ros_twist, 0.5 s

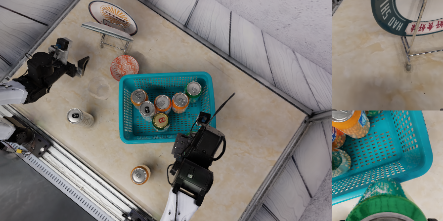R 356 -236 216, 36 13 -92, 34 -94 0, 66. L 382 336 85, 87 13 -48, 11 -99 -6, 88. Camera 277 -188 960, 15 11 -98, 59 -81 0

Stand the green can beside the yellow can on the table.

right_twist: {linear: {x: -0.096, y: -0.049, z: -0.089}, angular: {x: 0.01, y: 0.00, z: -0.20}}
right_gripper: {position: 0.050}
left_twist: {linear: {x: 0.000, y: 0.000, z: 0.000}, angular: {x: 0.00, y: 0.00, z: 0.00}}
left_gripper: {position: 0.088}
